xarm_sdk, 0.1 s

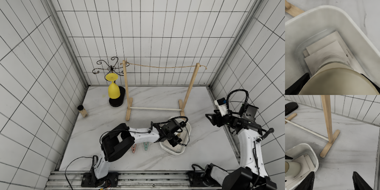R 302 -345 229, 74 34 -58, 42 -91 -1, 61. L 242 -149 60, 30 -54 -79, -88 -47 -1, 82. Camera -117 67 896, 64 0 -76, 0 -100 0
right.set_servo_cartesian([302.4, -344.8, 229.3, -179.2, -54.5, 24.1])
right.set_gripper_position(565)
left.set_servo_cartesian([241.8, -148.9, 60.0, -179.6, -38.2, -62.0])
left.set_gripper_position(757)

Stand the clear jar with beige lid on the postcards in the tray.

right.set_gripper_position(567)
left.set_servo_cartesian([229.4, -125.2, 102.6, -179.8, -39.1, -61.9])
